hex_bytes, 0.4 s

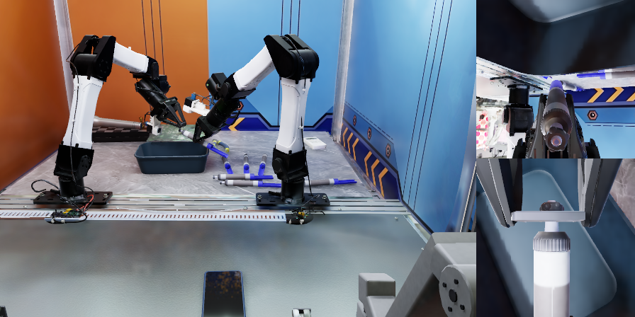R -133 377 1240, -60 75 27, 42 1 91, 18. L -194 332 1268, 70 63 -33, 42 1 91, 24. Camera 491, 0 34 94, 100 0 0

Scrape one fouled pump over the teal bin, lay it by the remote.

800800800800800800FFF843803817800800800FFF
